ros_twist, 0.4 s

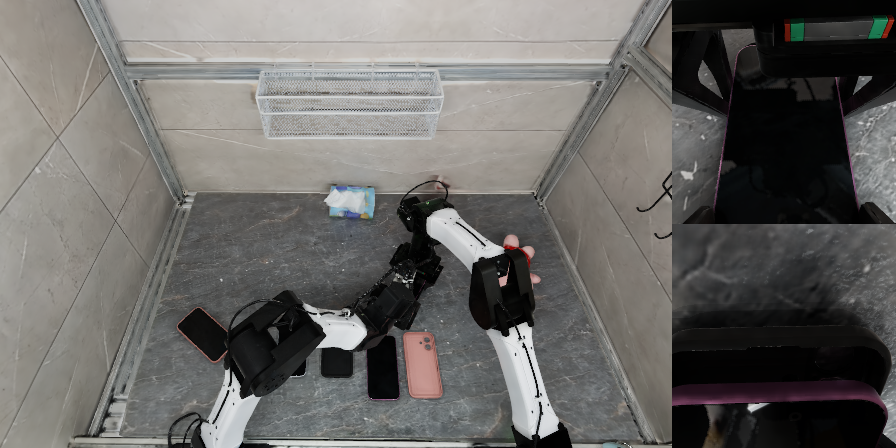R 430 -130 14, -10 5 -99, -52 -85 1, 74. L 361 -86 38, 68 -41 -60, -52 -85 -1, 71. Camera -108 68 899, 63 1 -77, 1 -100 0

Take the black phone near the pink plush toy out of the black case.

right_twist: {linear: {x: 0.003, y: 0.001, z: 0.000}, angular: {x: 0.00, y: 0.00, z: 0.00}}
right_gripper: {position: 0.057}
left_twist: {linear: {x: -0.014, y: 0.018, z: 0.012}, angular: {x: -0.01, y: -0.03, z: 0.02}}
left_gripper: {position: 0.056}
